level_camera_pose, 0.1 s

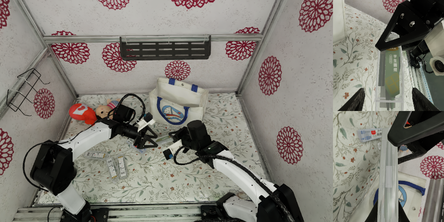R 21 698 420, -64 53 56, -35 -85 41, 19. L -61 709 404, 89 43 -14, 7 -44 -89, 67. Camera 892, -1 77 63, 100 1 0
R505675355436553556465415541019 L485677351589543486507456411067

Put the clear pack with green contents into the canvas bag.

R505672356436552556468415542006 L476678351589544486514447417068
